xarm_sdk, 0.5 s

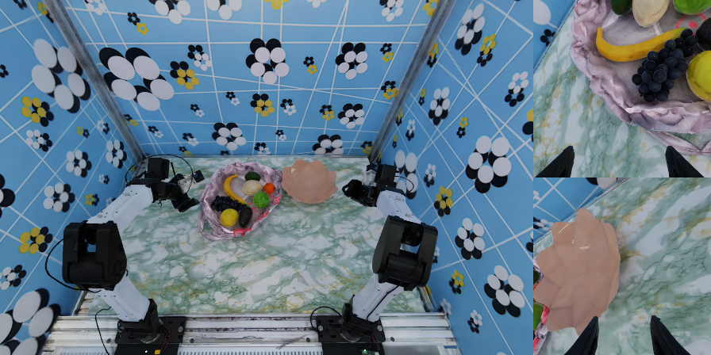R 443 -374 123, 64 24 -73, -20 -87 -46, 46. L 428 235 131, 48 -35 -80, -82 -52 -26, 81. Camera -116 -48 888, 64 0 -77, 0 -100 0
right.set_servo_cartesian([442.9, -373.6, 122.6, -147.7, -30.6, -30.6])
right.set_gripper_position(425)
left.set_servo_cartesian([427.8, 235.5, 130.5, -161.8, -32.5, -67.7])
left.set_gripper_position(745)

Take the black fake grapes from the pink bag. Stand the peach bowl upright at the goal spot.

right.set_servo_cartesian([451.5, -377.6, 119.7, -140.3, -9.7, -30.0])
right.set_gripper_position(424)
left.set_servo_cartesian([433.8, 192.8, 130.0, -170.6, -17.7, -85.9])
left.set_gripper_position(740)
